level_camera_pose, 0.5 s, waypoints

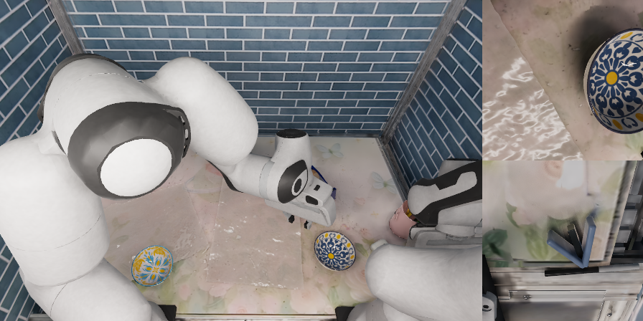R 523 719 261, 3 80 -59, 100 -1 2, 72. L 166 714 390, 17 94 -29, 78 -31 -54, 39. Camera 863, 0 76 66, 100 0 0
R631680315503580441600499502072 L541678348517594471578469446039

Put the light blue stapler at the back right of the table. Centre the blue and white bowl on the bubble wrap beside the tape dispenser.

L546680347518593469576467444040
